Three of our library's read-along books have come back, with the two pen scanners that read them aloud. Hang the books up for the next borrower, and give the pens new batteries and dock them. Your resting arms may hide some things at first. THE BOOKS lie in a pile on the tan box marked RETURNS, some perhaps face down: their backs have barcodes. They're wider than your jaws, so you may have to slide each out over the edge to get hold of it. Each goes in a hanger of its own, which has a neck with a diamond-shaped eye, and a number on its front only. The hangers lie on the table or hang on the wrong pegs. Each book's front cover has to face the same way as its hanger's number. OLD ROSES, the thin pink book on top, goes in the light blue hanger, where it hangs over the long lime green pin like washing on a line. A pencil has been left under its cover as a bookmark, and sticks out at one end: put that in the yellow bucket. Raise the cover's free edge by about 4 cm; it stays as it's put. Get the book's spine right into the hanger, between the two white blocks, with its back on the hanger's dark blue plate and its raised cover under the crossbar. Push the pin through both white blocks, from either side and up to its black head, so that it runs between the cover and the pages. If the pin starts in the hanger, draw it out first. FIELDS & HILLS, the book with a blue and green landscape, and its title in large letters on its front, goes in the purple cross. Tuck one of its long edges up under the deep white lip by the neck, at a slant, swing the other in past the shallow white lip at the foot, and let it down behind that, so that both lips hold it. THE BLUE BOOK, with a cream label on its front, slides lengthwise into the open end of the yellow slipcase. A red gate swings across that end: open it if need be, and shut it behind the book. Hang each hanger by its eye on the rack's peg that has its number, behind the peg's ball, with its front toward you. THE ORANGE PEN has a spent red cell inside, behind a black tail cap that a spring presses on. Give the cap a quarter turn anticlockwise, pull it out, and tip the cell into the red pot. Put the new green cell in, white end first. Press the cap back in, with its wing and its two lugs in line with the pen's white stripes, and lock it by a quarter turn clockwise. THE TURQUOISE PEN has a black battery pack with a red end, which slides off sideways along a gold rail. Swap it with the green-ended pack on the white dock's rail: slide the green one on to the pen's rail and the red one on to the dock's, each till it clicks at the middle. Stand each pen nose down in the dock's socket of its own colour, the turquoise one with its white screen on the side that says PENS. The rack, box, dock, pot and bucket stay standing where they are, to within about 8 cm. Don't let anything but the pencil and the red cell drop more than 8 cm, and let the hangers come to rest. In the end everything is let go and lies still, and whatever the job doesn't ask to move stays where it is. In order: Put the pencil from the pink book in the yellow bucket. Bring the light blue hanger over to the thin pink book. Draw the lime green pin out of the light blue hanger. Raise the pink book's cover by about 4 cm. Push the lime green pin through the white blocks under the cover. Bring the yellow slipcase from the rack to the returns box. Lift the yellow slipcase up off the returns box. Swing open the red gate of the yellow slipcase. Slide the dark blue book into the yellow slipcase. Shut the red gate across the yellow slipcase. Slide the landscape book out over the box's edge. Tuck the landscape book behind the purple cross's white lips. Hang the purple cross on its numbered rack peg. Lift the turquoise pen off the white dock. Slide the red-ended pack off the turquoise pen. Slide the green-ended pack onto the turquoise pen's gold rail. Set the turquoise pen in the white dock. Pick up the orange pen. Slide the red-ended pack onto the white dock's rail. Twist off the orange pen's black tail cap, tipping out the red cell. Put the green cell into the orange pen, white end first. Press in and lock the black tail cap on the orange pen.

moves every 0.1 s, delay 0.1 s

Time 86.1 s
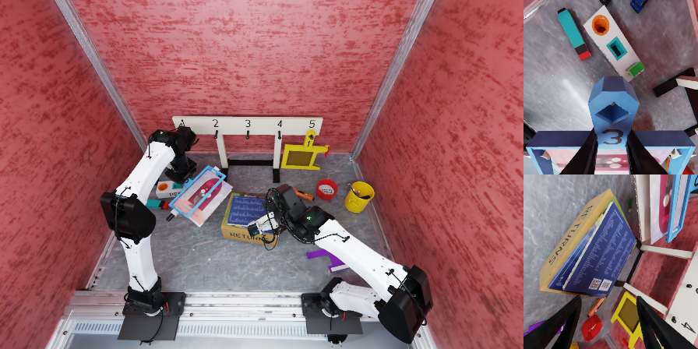C551 R505673348458572555466431564069 L422674381484597516556495583034

R511478552505525537500 L484467541525514523490
R513477551506525537500 L490462545527515524490
R516479549506524538500 L498460544528516525490
R518481548505524538500 L502458542528517526490
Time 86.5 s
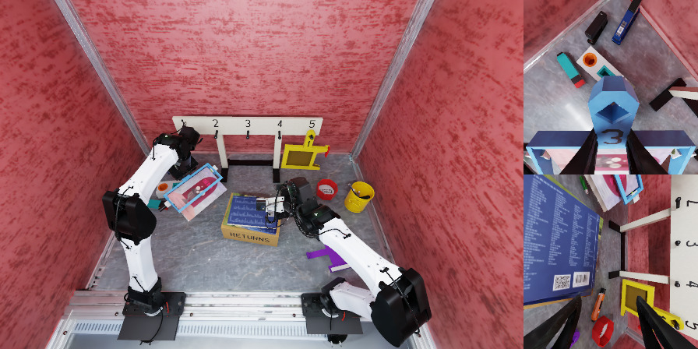C551 R513669363457557570507425565069 L419674391469590532569498573034

R521480548506523539500 L504457537527516526490
R522478547508523540500 L505455533527514526490
R524478547509522540500 L509455528527513525490
R525478547510522540500 L512454524527513523490
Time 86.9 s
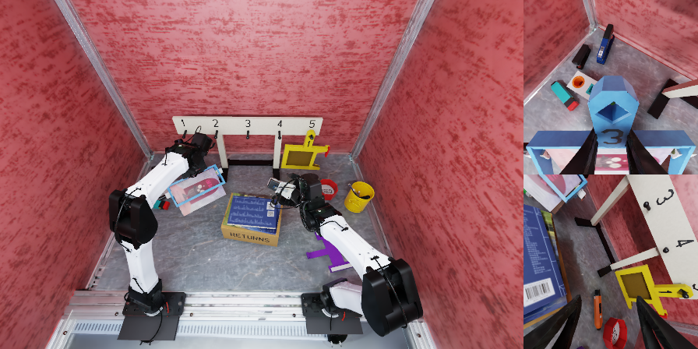C551 R522668377462542583547432556069 L424676398458576549582507557034

R527479547511521539500 L520453523527513519490
R530479546512521539500 L527450523529513515490
R532482543513520537500 L537447526531514510490
R534484541513520536500 L545445527531514506490
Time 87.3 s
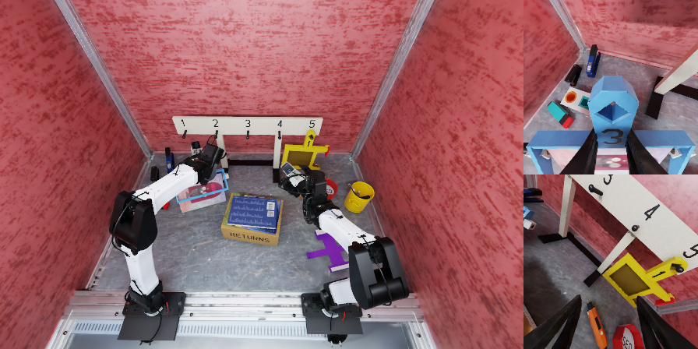C551 R531667391471527592578451539069 L432678401457562565589518542034

R532483537512519533500 L552441529532515501490
R530482534512517530500 L558441530532515497490
R528477531513516528500 L562442529532516494490
R527474531515515527500 L565444529531516493490
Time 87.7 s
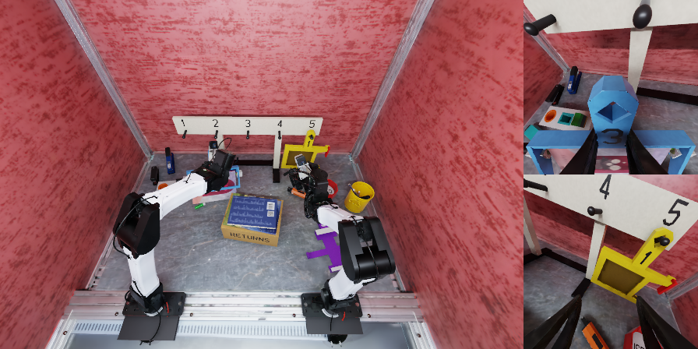C551 R541671401483519597594473522069 L450673406470548583595515526034

R527476528514515526500 L568447526530517492490
R526479526514514525500 L571447523530518491490
R525482523513513523500 L572442518530518489490
R524485522512512521500 L570434515531517487490
